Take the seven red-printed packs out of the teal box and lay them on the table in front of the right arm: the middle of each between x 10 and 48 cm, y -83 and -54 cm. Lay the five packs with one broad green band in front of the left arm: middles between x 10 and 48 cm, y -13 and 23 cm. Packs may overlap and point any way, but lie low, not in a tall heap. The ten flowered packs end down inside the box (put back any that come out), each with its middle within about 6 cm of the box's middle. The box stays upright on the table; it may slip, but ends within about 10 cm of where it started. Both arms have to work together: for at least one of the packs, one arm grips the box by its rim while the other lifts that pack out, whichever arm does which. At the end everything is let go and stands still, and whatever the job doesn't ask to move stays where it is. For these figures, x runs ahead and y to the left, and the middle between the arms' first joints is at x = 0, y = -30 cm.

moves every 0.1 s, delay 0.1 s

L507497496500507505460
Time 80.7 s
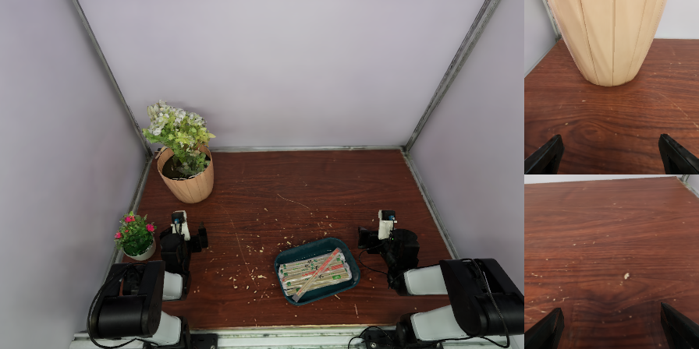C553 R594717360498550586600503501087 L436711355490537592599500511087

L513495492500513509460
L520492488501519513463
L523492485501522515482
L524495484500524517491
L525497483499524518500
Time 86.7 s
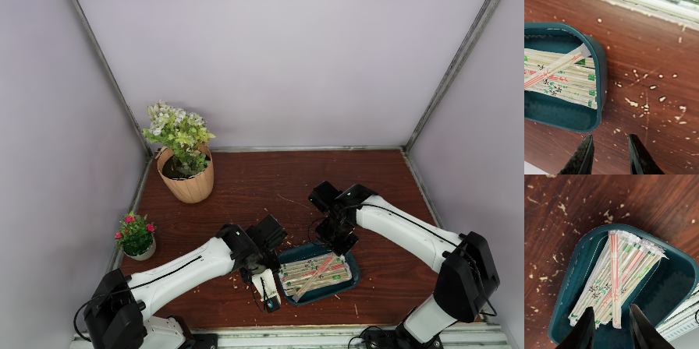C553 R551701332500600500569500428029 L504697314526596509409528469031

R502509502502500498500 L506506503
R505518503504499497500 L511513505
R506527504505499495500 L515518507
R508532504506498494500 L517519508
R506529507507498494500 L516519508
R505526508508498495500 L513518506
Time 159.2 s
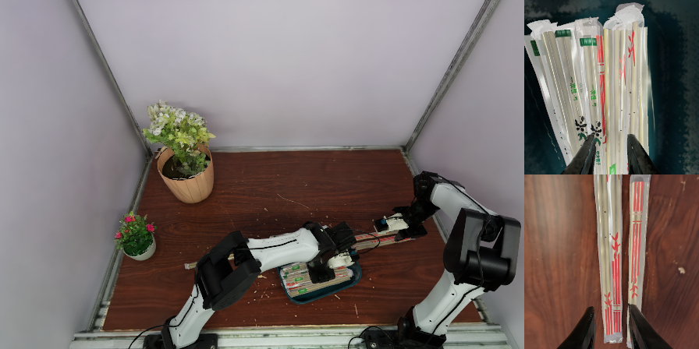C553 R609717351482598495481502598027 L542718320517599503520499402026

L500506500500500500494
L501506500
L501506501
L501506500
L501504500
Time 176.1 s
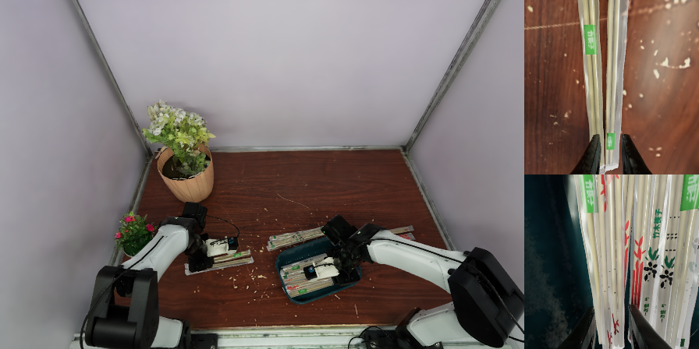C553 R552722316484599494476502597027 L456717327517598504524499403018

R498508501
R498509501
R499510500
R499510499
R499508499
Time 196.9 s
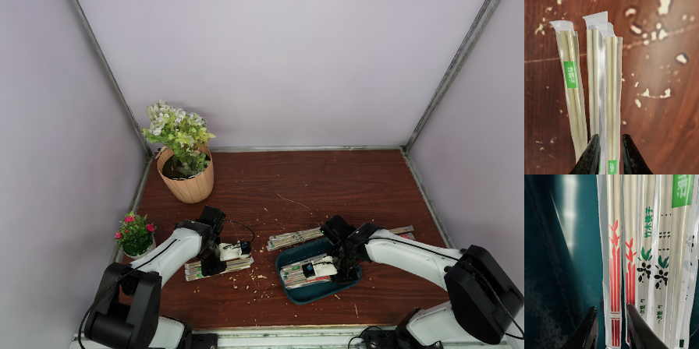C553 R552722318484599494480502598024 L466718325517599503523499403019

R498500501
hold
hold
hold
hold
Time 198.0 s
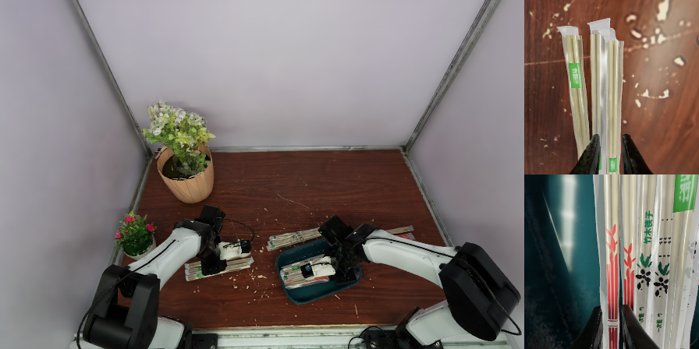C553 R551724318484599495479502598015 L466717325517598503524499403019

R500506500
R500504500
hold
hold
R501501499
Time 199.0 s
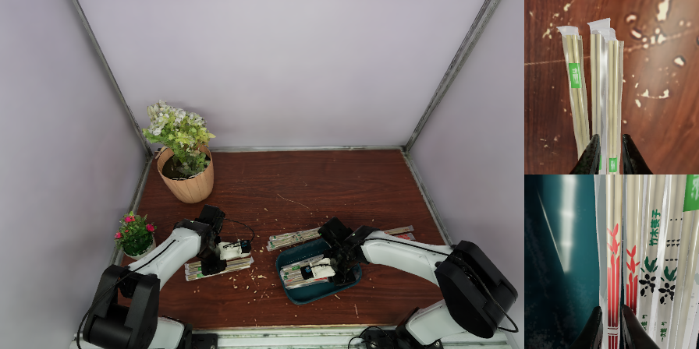C553 R551726318484599495477502597015 L466717325517598503524499403019

hold
R500500500500500500485
R500500500500500500485
R500500500500500500492
R500500500500500500492
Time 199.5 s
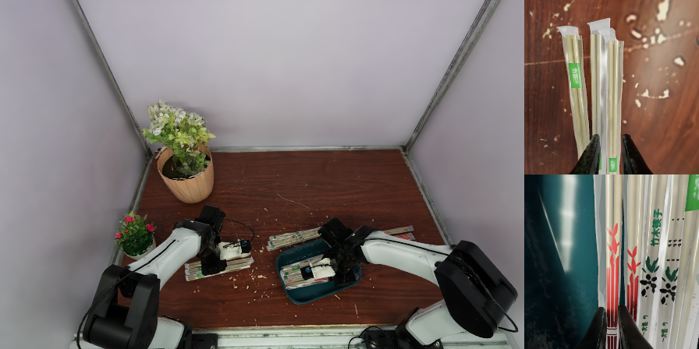C553 R551726318485599495477502597009 L466717325517598503524499403019

R500500500500500500492
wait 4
R501489500
R500477500
R500466500
R499457502
R499454502
R501455499
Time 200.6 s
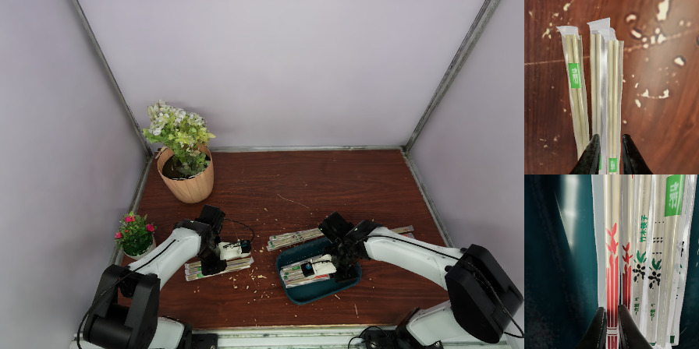C553 R551719318485599494477502597009 L466717325517598503524499403019

R502457497
R502457497
R516469500
R530480502
R542490505500501500492
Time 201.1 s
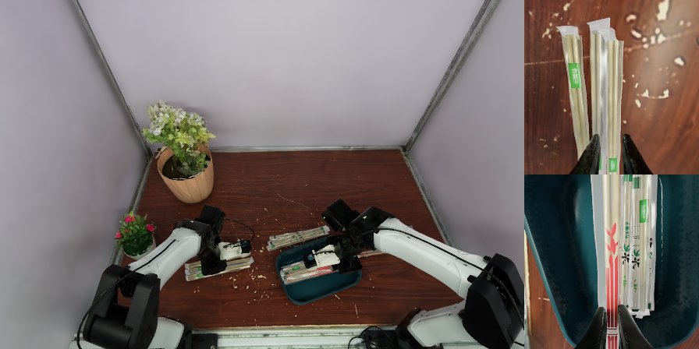C553 R552706320485599495477502597009 L466717325517598503524499403019

R544494505
R542496504500498501492
R540496504500497501492
R539496504500497502492
R538496504500496502492
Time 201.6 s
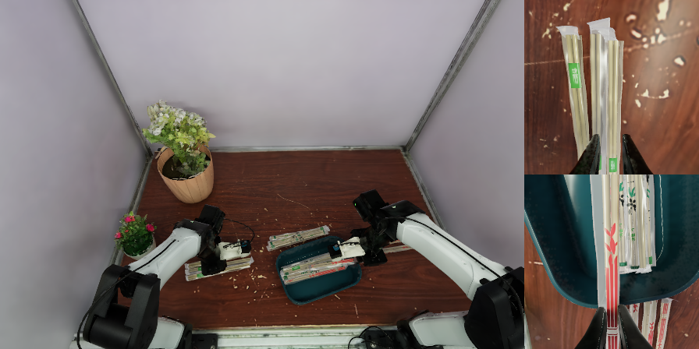C553 R570705325486599495483502598009 L466717325517598503524499403019

R538496503500496502492
R537496504500496502492
R537497504500496502492
R536497506500496502492
R536496508500496502492
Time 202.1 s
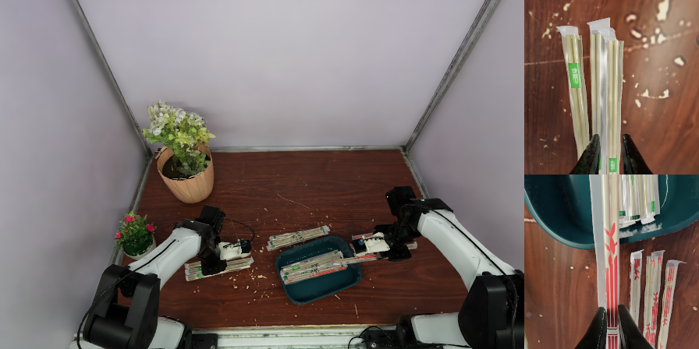C553 R587706328485599495485503599009 L466717325517598503524499403019

R536495510500496502492
R536497511501496501492
R536500510500496501492
R534508508500496501492
R533515509501497501492
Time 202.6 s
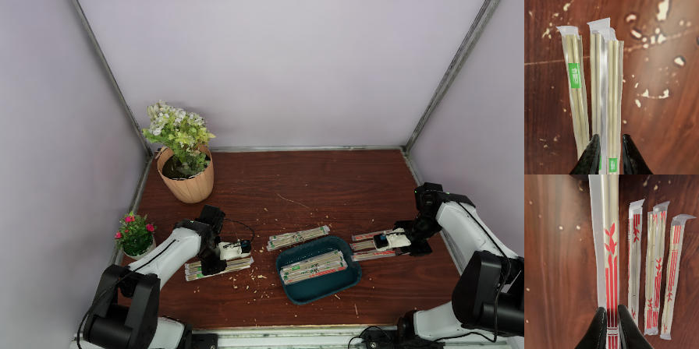C553 R603708332484598494485504599009 L466717325517598503524499403019

R528523509502497500492
R523528510502499498492
R513521507
R508511504
R505502503
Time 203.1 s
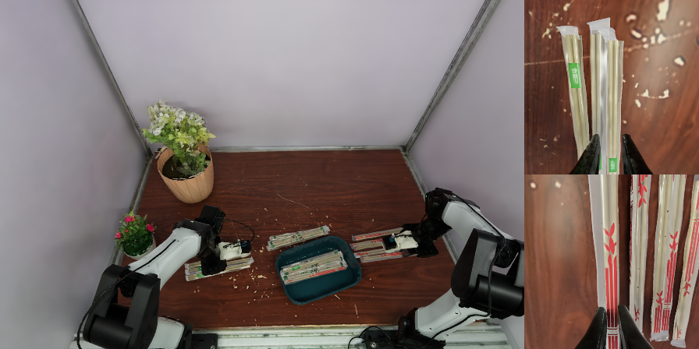C553 R611717335483598493484504599009 L466717325517598503524499403019

R504499500
R503499498
R503499497
R502499497
R501499497
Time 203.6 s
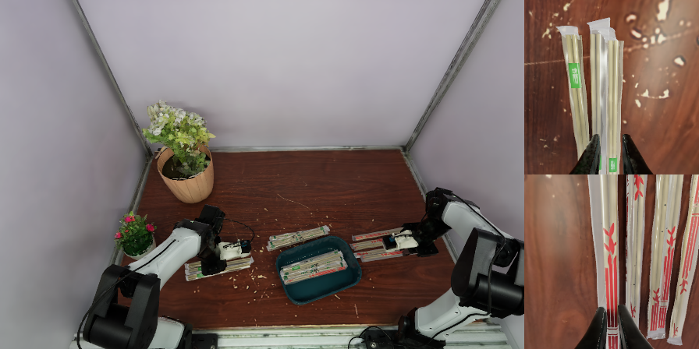C553 R612717336485599495484503599009 L466717325517598503524499403019

R500499498
R500499498
R500498498
R499498498
R499498499
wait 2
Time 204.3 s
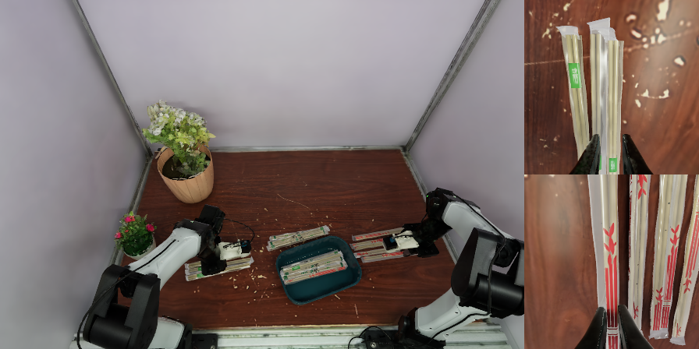C553 R612717335485599494484504599009 L466717325517598503524499403019

hold
hold
hold
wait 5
R499507499501503501492 L500485500501500501506
R498514497501505502492 L501471500503499501506
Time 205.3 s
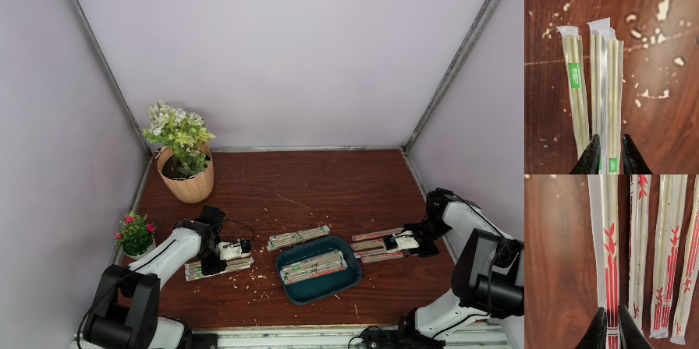C553 R612717335485599494484504599009 L466717325517598503524499403020

R497520495501507502492 L509461502504499501500
R497523496502508503492 L516458500505498501500
R498519501502507502492 L526471498503497502500
R499515505503505502492 L531483496502495503500
R500510507503504501492 L535493497502494503500
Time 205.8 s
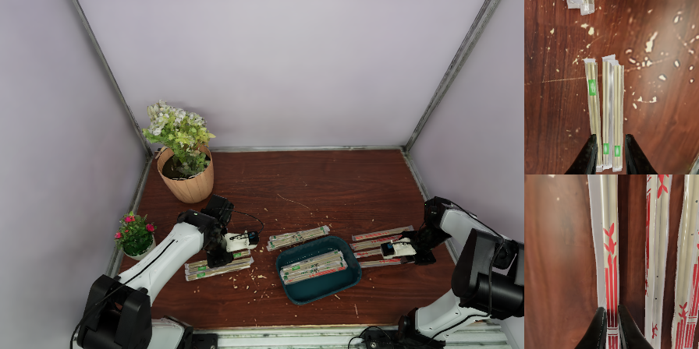C553 R611723332483598494489504599009 L473704327518598509522505403024

R499509504502503501492 L537499501503493503500
R498508502500502502514 L538500505504492503500
R498507501500502502510 L539499509506492502500
R498492501500502502508 L541498512507492501500
R498477501 L542497513508492500500
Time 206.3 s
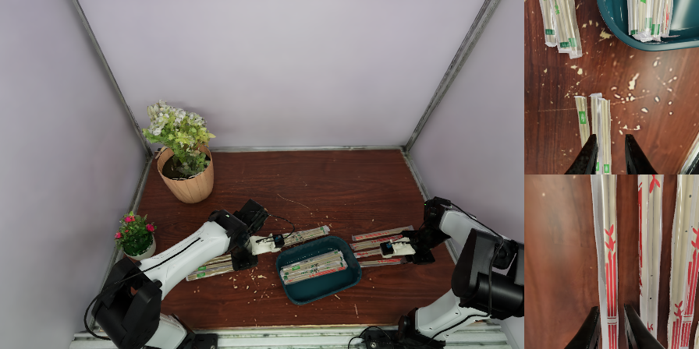C553 R611724333483599497490502599019 L490704325513599510523507403024

R498478500 L543498512508492500500
R499481502 L543498511508492500500
R498492498 L543498511508493500500
R498497497498502502500 L543498511508493500500
R499498499 L543497511508493500500
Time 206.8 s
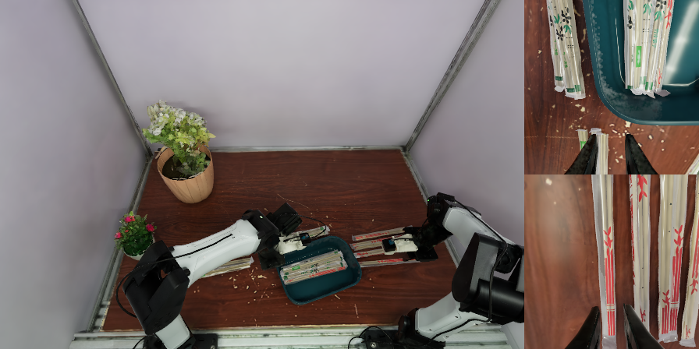C553 R611719334483598497491502600019 L508704328512598516526512404024

R499498500 L543497511507493500500
R500498502 L542498510507494501500
R500498502 L540499509507494502500
L538500507506494502500
L538501506506494503500
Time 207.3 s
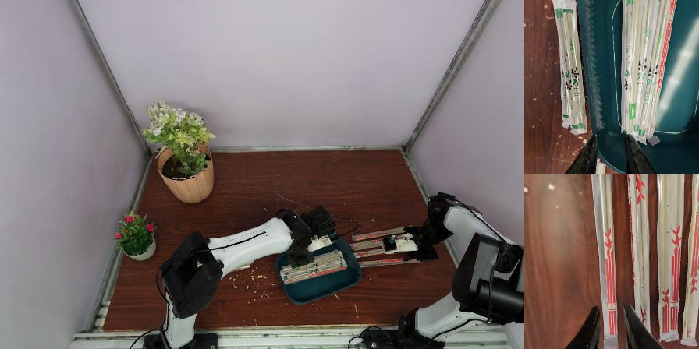C553 R611718334482598497492502600019 L527704331511597523529519406024

L537500506506494503500
L537501506506495503500
L536502505506495503500
L535504505506495504500
L521504504505495504500
